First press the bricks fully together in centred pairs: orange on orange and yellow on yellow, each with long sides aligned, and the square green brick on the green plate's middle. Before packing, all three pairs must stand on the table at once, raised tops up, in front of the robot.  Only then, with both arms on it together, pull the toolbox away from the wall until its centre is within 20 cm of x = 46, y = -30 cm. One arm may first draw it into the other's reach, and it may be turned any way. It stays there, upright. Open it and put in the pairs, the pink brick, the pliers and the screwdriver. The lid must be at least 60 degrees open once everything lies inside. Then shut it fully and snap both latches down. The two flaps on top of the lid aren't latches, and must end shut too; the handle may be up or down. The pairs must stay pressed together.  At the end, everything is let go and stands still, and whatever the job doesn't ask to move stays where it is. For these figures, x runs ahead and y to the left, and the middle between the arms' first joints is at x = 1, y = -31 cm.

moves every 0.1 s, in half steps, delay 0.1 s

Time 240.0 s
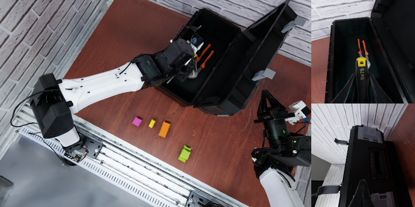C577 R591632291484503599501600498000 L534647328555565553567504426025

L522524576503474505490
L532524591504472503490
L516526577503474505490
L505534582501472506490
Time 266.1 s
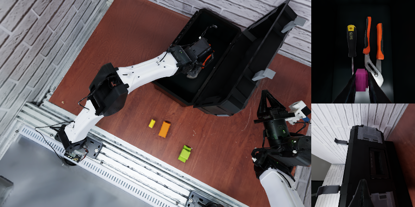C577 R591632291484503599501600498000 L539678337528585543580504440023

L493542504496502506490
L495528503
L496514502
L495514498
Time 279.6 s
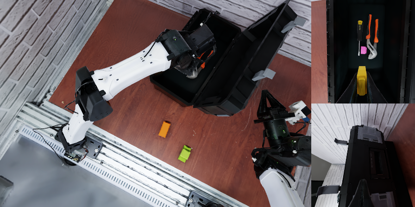C577 R591632291484503599501600498000 L529657328520592535580505440015

L523612515
L519608511
L519590511
L521576510499500498490
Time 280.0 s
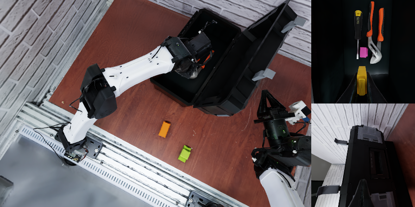C577 R591632291484503599501600498000 L530669329519593533579506439015

L518568509
L515566508
L509564505
L508558503
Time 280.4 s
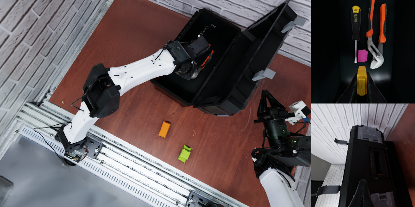C577 R591632291484503599501600498000 L531674330520592533579505439015

L505556502
L505556502
L504560500
L504560500
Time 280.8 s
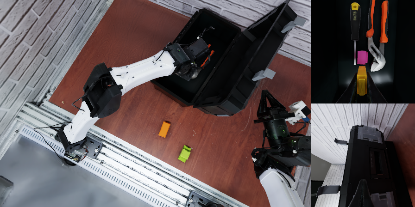C577 R591632291484503599501600498000 L531676330520592533579505439015

L504554500
L504548500
L502544499
L502542499
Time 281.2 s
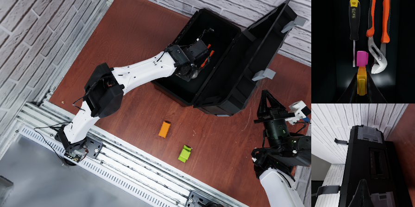C577 R591632291484503599501600498000 L532678330521592534579505439015

L501542497
L502540499
L501536497
L499524498
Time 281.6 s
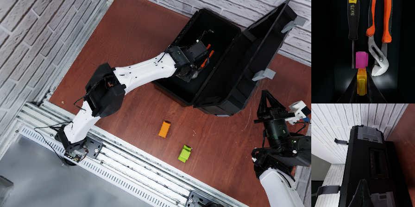C577 R591632291484503599501600498000 L532682330520592533579505439015

L500508500
L500504500
L499504498
L499504498
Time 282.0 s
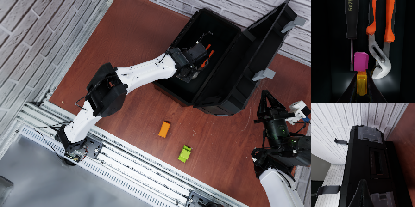C577 R591632291484503599501600498000 L532683330520592533579505439015

L497504499498500501514
L497504499498500501513
L499504498498500501511
hold
L500496500
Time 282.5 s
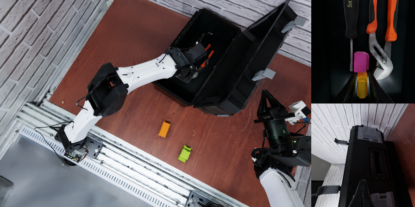C577 R591632291484503599501600498000 L532684330519593532579504439027

L500494500
L499464498
L497436495
L494392487
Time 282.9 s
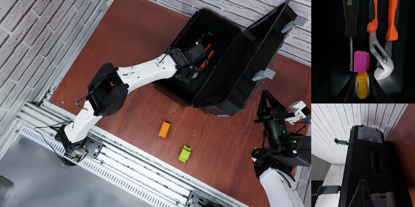C577 R591632291484503599501600498000 L531684329518593531579505439027

L496350482
L487330455
L485358456
L473360437
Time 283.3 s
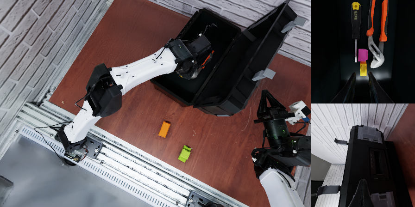C577 R591632291484503599501600498000 L530668328518593531579505439027

L475396423504498498500
L471420410
L467436402
L473450428504494498500
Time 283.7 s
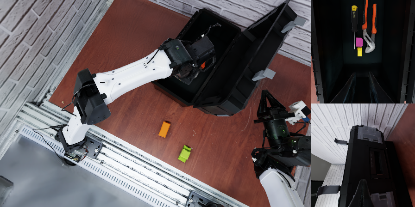C577 R591632291484503599501600498000 L526659315517594529578505438027

L477456436504494496500
L479464435506492495500
L473470419506494495500
L487462437509494491500
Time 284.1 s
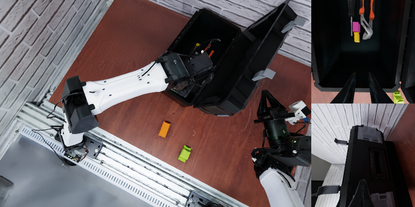C577 R591632291484503599501600498000 L521659304513595528579507439027

L495460436509494487500
L495462436509492487500
L489470423508492489500
L494468438508494489500
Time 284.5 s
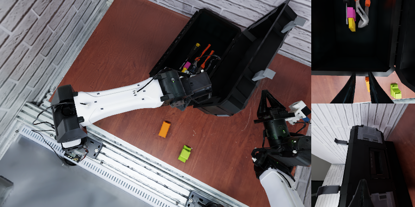C577 R591632291484503599501600498000 L519659292514595529579507439027

L497470435506494490509
L495472436506492490508
L491476424505492491505
L492474439505492491500
